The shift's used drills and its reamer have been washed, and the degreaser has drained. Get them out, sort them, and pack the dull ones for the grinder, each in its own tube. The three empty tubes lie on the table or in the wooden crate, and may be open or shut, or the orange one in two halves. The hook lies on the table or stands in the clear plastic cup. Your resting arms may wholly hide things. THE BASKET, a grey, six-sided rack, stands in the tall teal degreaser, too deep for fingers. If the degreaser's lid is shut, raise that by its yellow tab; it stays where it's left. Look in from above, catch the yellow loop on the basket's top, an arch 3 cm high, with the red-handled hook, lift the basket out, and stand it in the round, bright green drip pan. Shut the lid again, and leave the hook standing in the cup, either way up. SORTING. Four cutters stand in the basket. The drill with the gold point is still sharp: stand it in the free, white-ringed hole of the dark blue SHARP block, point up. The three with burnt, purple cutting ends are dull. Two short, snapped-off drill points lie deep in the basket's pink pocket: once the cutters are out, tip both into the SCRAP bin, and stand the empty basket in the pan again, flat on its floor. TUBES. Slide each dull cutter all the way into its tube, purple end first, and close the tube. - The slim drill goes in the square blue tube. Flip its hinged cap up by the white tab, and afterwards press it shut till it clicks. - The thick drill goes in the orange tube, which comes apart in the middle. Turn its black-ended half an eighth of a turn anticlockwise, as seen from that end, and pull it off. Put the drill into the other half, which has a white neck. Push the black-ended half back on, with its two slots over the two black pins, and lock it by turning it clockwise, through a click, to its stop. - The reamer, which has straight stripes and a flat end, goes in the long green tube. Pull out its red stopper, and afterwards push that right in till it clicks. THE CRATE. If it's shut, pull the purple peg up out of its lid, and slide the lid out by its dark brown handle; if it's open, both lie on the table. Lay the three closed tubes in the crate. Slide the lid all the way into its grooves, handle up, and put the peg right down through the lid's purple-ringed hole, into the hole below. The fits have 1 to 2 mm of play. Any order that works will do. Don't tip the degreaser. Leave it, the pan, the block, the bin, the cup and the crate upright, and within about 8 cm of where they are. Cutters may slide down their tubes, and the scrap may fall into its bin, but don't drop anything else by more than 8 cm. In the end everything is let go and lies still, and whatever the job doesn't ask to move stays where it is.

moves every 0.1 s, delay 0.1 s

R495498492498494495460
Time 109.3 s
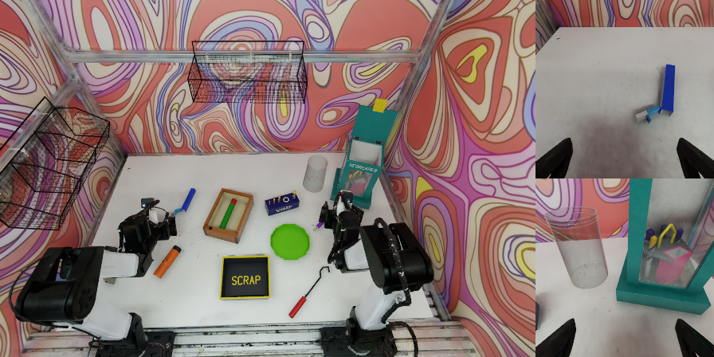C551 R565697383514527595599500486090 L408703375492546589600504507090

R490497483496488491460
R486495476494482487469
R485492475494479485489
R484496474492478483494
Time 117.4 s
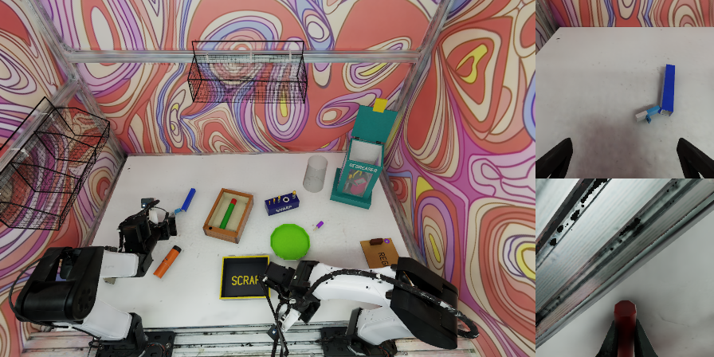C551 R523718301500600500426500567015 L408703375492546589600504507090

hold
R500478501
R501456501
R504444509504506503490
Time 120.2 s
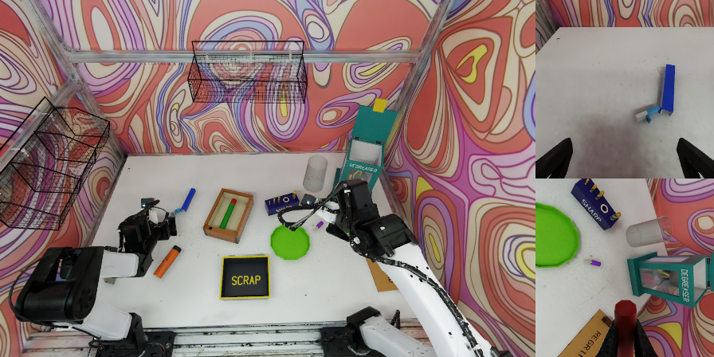C551 R550655353501570572546436561015 L408703375492546589600504507090

R519445537524524513490
R519445537525524513490
R520445536525524514490
R520444535526524514490
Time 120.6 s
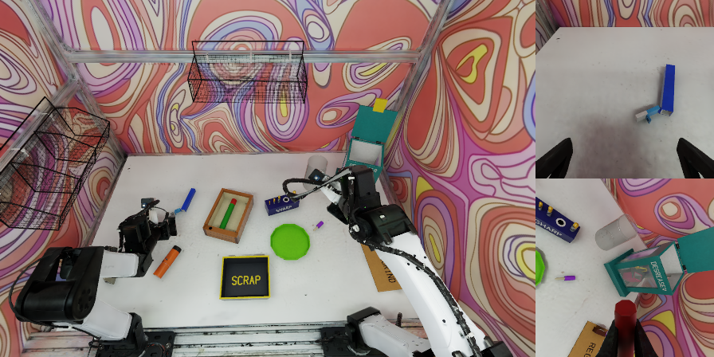C551 R555647362511559580563434540015 L408703375492546589600504507090

R521442535526524514490
R521441534527524514490
R522440533527524514490
R523441531528524514490
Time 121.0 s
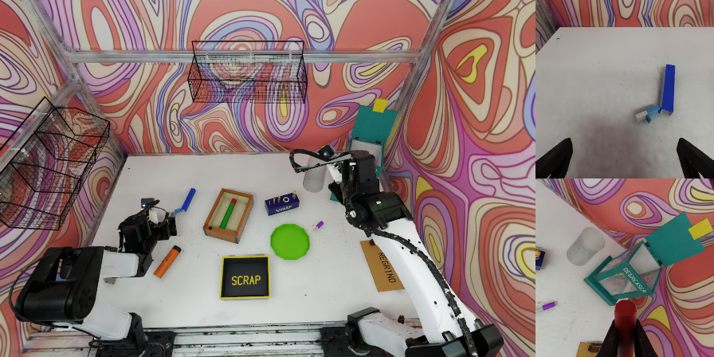C551 R559638372522548585576437516015 L408703375492546589600504507090

R523440530528524514490
R524441529528523513490
R524440528529523513490
R524441527529523513490
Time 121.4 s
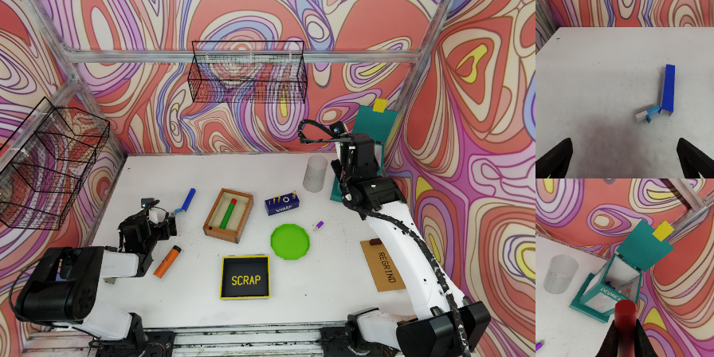C551 R564628382535537586583445490015 L408703375492546589600504507090

R524440525529523514490
R524441524530523514490
R526442523530523513490
R530448523530523513490
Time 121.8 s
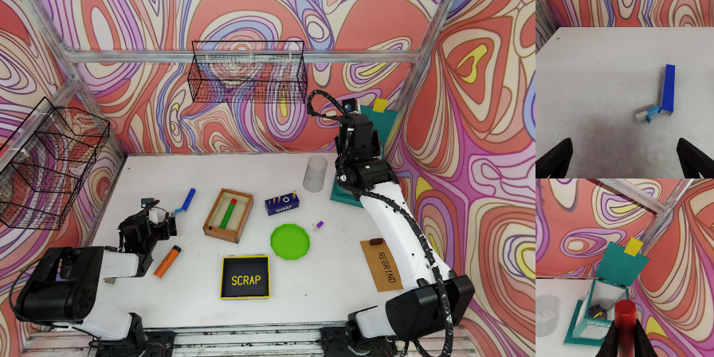C551 R570617393549523584584460462015 L408703375492546589600504507090

R534452523530522512490
R538459522530521512490
R537464519528519510490
R532467516526516509490
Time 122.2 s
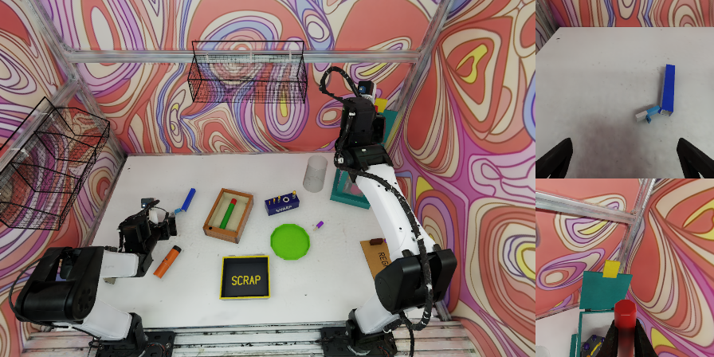C551 R579613401561515578578474443015 L408703375492546589600504507090

R527469512524513507490
R523470508521511506490
R520471505519509505490
R517472503517508504490
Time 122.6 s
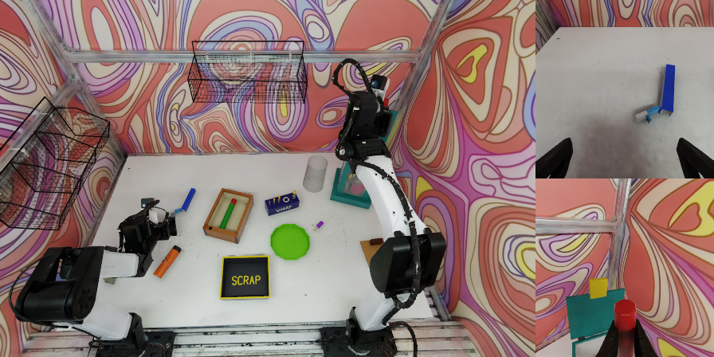C551 R585612407567509573574485434015 L408703375492546589600504507090

R514474501516507503490
R512476501514507503490
R512477501513507503490
R512477501513507503490
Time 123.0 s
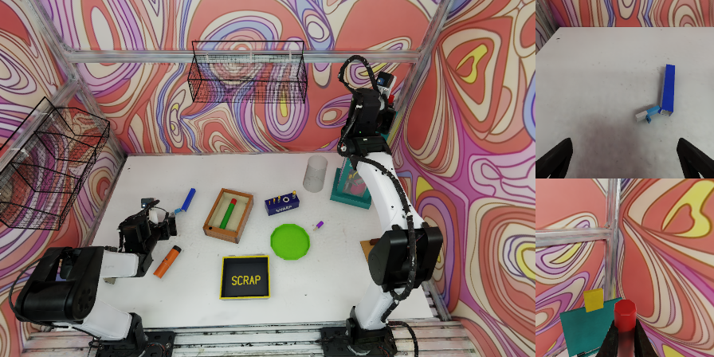C551 R588610409570506571571492430015 L408703375492546589600504507090

R512478500513506502490
R510479498512505502490
R507480496510505501490
R505480495509504501490
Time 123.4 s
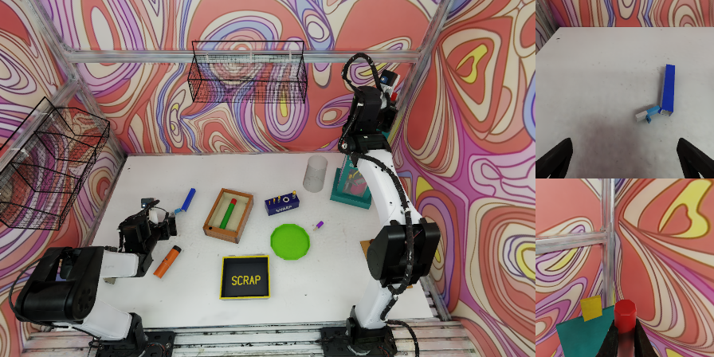C551 R590610410572505570570494429015 L408703375492546589600504507090

R505480495509504501490
R504480496509504501490
R504480496509503501490
R504483496508503500490
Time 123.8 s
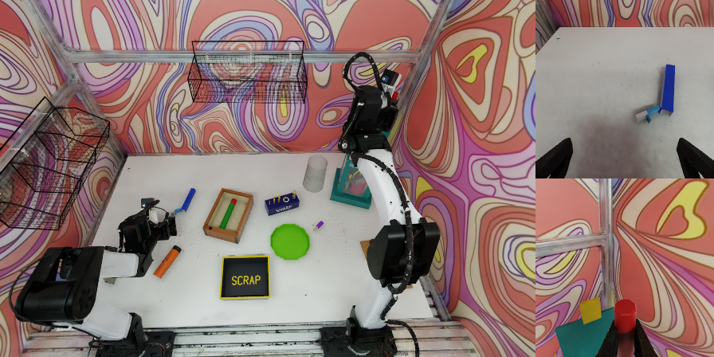C551 R591608410573503569569497427015 L408703375492546589600504507090

R503489497505502500490
R502494498
R501497499
hold
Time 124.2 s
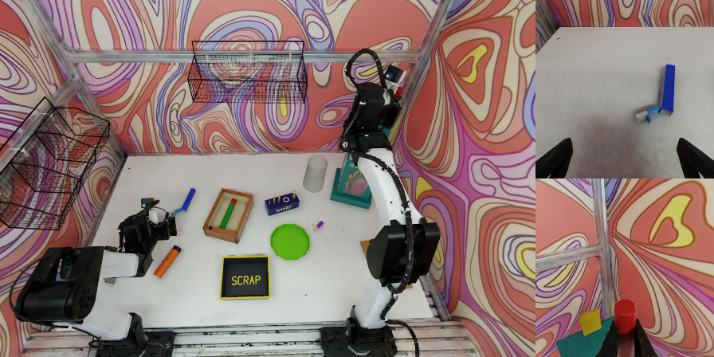C551 R591605409574500567567501426015 L408703375492546589600504507090

hold
R500502501
R499502501
R499502501
R499502501
R499502501
R499502501
R499502500
R499512501499492500490
R499522502498485500490
R499530501498478500490
